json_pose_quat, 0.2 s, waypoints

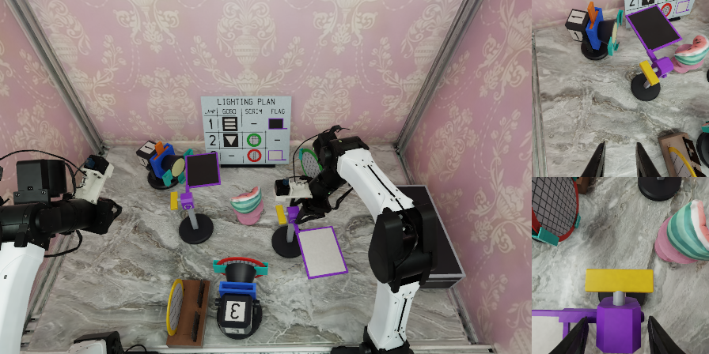R 335 -134 165, -11 49 -86, 99 17 -3, 54. L 269 294 283, 62 -17 -76, -26 -96 0, 27. Camera -127 -39 879, 63 -1 -77, -1 -100 1
{"right": {"position": [0.335, -0.134, 0.165], "rotation": [0.209, -0.625, -0.735, -0.159], "gripper": 0.054}, "left": {"position": [0.269, 0.294, 0.283], "rotation": [0.047, 0.930, -0.124, 0.342], "gripper": 0.027}}

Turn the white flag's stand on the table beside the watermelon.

{"right": {"position": [0.334, -0.130, 0.171], "rotation": [0.197, -0.623, -0.738, -0.170], "gripper": 0.053}, "left": {"rotation": [0.047, 0.930, -0.124, 0.343], "gripper": 0.026}}
